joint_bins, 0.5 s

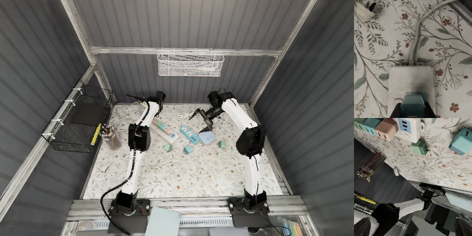R joints 18 130 130 -87 -51 53, 381 -45 210, -23 75 -62, -64 -60 -49, 94. L joints -14 149 144 -68 -29 -57, 564 254 91, 36 43 -83, 74 -67 -2, 25. Camera -112 80 887, 63 -2 -78, -2 -100 1

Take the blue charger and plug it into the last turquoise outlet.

128 128 128 128 128 128 255 128 125 114 139 128 128 0
